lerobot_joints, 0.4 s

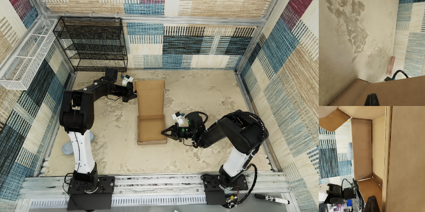R joints 31 99 23 45 -43 63, 235 -26 57, 17 91 -38, -1 -39 -92, 0. L joints -9 118 83 -24 58 -31, 436 96 121, 13 -88 -45, 2 -45 89, 0. Camera -163 27 882, 57 -3 -82, -2 -100 3
{"right_j1.pos": 31.5, "right_j2.pos": 99.1, "right_j3.pos": 22.7, "right_j4.pos": 45.5, "right_j5.pos": -43.4, "right_j6.pos": 62.7, "right_grip.pos": 0, "left_j1.pos": -8.8, "left_j2.pos": 117.6, "left_j3.pos": 82.5, "left_j4.pos": -24.1, "left_j5.pos": 58.3, "left_j6.pos": -31.2, "left_grip.pos": 0}

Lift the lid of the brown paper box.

{"right_j1.pos": 31.3, "right_j2.pos": 99.9, "right_j3.pos": 22.1, "right_j4.pos": 46.5, "right_j5.pos": -43.6, "right_j6.pos": 62.6, "right_grip.pos": 0, "left_j1.pos": -9.4, "left_j2.pos": 115.6, "left_j3.pos": 83.0, "left_j4.pos": -30.9, "left_j5.pos": 59.5, "left_j6.pos": -28.8, "left_grip.pos": 0}
